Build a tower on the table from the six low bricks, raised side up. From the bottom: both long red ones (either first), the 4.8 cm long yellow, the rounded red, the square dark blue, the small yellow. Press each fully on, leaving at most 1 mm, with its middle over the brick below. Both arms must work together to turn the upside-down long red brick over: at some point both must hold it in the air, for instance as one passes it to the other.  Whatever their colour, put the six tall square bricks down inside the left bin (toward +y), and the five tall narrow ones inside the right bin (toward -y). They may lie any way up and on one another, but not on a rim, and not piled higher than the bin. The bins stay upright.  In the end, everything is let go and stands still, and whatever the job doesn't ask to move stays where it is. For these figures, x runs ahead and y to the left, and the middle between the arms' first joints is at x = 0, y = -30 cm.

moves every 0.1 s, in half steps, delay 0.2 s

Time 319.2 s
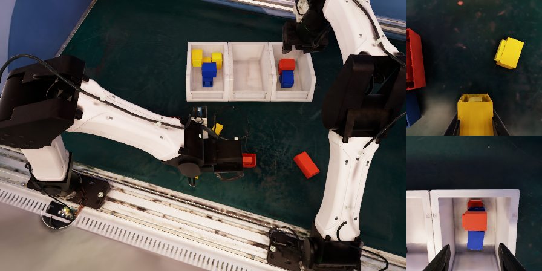C564 R559645386498596529600503499053 L493668321505587550600500491031

L480410498499498506490
L491368504496502502490
L502342508496506500490
L498374524491520508490
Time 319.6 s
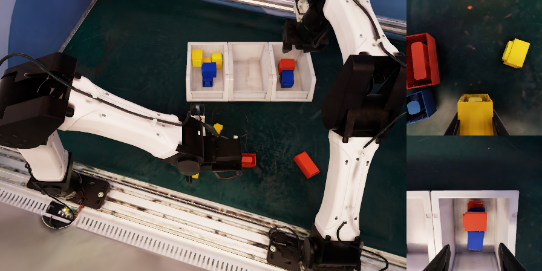C564 R559645386498596530600503499053 L492660321502587549600503491031

L490418538487534518490
L487462548483544525490
L495478545482552524490
L510476543483558518490
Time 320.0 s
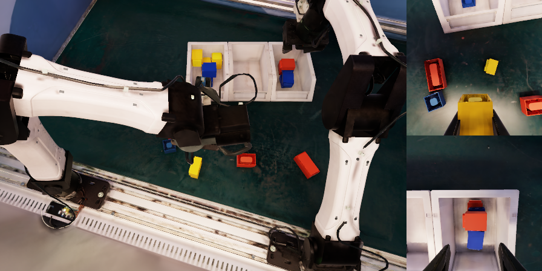C564 R559645386498596529600503499053 L492646327503589546598506482031

L519474543483560513490
L523476545484562512490
L523478548482564511490
L522484547482564511490
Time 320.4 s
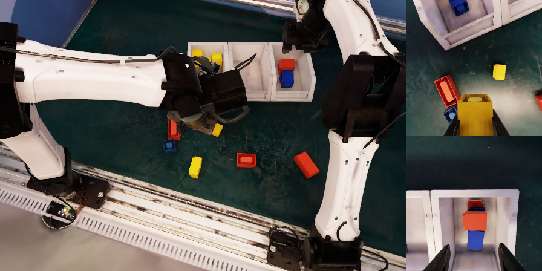C564 R559645386498596529600503499053 L493643335504593538590512459031

L520486546482564511490
L519484543483566509490
L521482544484566507490
L519482543485566505490
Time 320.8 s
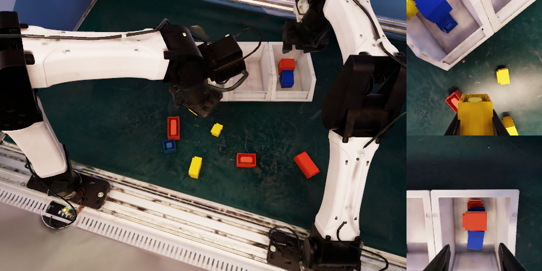C564 R559645386498596529600503499053 L494643344506596528575514435031

L519482543485564503490
L517484542486564501490
L517482542484564500490
L516482544485564498490
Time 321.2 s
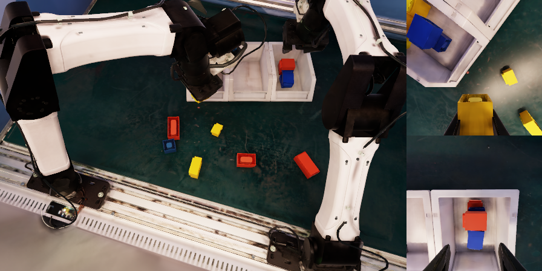C564 R559645386498596529600503499053 L495642352508598519554511417031

L517482542486566497490
L516482541487564495490
L514482536487560495490
L514484524490546494490
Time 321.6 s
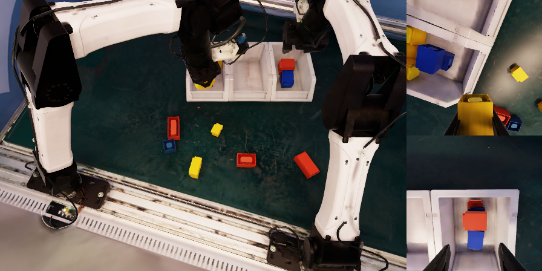C564 R559645386498596529600503499053 L497641360510599510529507404031

L513486517492538491490
L512488511492532491490
L514488515494528490490
L514488515495520488490
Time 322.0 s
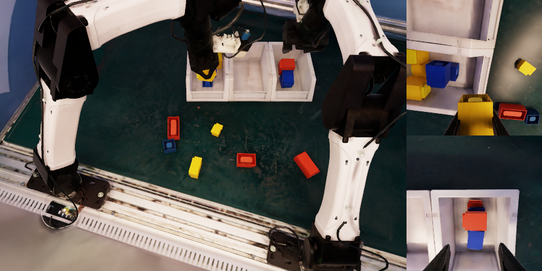C564 R559645386498596529600503499053 L498641364512599504510503401031

L513494510497514489490
L511498504497510489490
L511502504496508491490
L510508503496506491490
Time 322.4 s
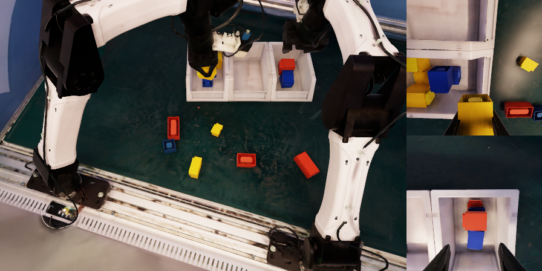C564 R559645386498596529600503499053 L498641366513599503503502400031

L510508503496504491490
L510506503496504491490
L509502505496502491490
L509500505496502491490
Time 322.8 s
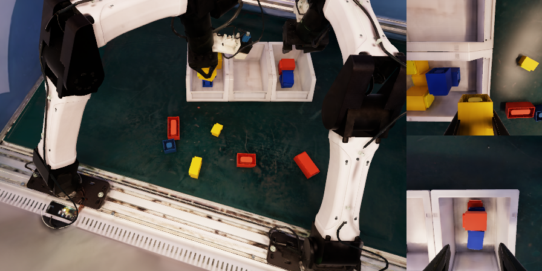C564 R559645386498596529600503499053 L499642366513599502501502400031

L507500504496502491490
L508500502496502491490
L508500502497502494490
L506498501
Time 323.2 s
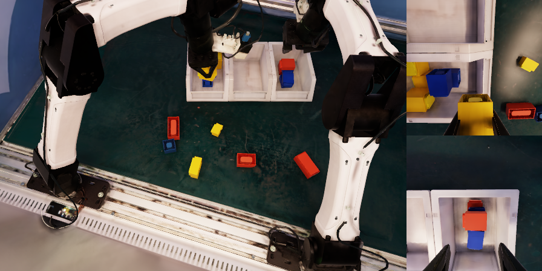C564 R559645386498596529600503499053 L499643366515599501501501400031

L504498500
L504498500
hold
hold
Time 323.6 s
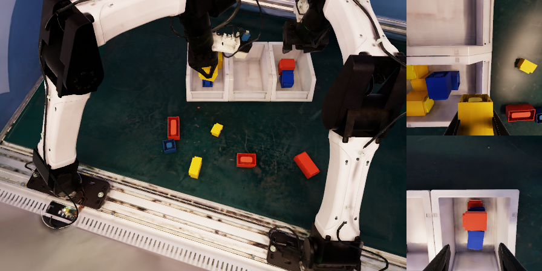C564 R559645386498596529600503499053 L499643366517599500500500400031

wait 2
L501496503
L501496503
L501496503
L503522511504500498490
L503550518506500497490
L502580522506500497490
L498596520
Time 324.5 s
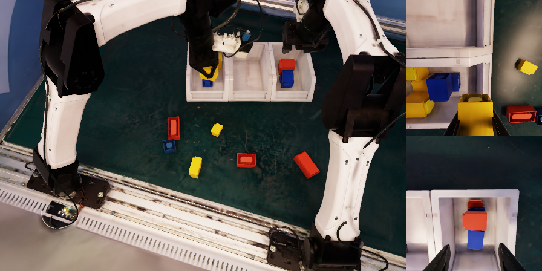C564 R559645386498596529600503499053 L500645367518598501500501400031

L503566520
L503550515503500499490
L498540508
L493530501
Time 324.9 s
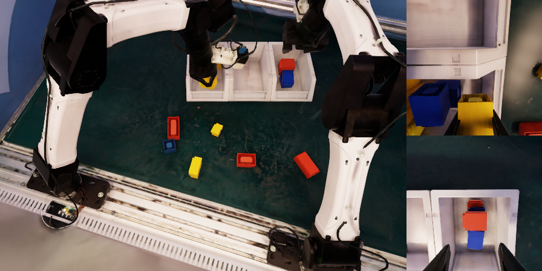C564 R559645386498596529600503499053 L500657370518598502500502400031

L489526496
L492516498498500503514
L492514498498500503511
L491512495498500503509
